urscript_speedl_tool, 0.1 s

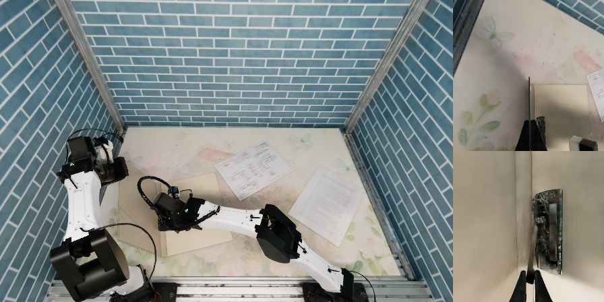R -206 851 357, -48 84 27, 88 43 23, 8. L -341 691 473, 14 79 60, 92 -33 23, 3. Camera 896, 1 78 63, 100 -1 0

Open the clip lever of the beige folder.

speedl(in_tool([-0.005, 0.003, 0.004, 0.00, 0.08, 0.02]), a=5) # right
rq_move(255) # right
speedl(in_tool([0.000, 0.000, 0.000, 0.00, 0.00, 0.00]), a=5) # left
rq_move(255) # left
